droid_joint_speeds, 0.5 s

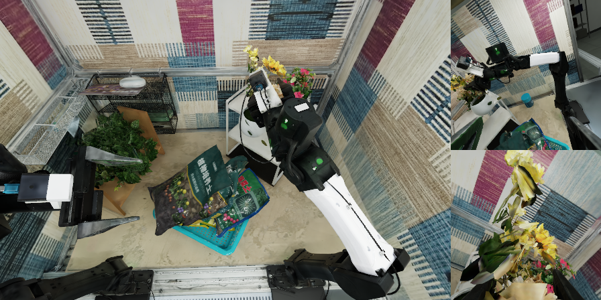R joints 34 73 99 -18 32 -34, 351 -181 570, 99 4 9, -1 -87 49, 60. L joints -40 60 114 -57 47 30, 65 95 582, 4 -100 -5, -90 -1 -43, 91. Camera -105 -58 893, 62 -1 -78, -3 -100 -1

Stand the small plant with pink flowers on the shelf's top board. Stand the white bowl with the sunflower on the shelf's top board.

[-0.24, 0.42, 0.29, 0.12, -0.04, 0.01, 0.78, 0.00, 0.00, 0.00, 0.00, 0.00, 0.00, 0.02]
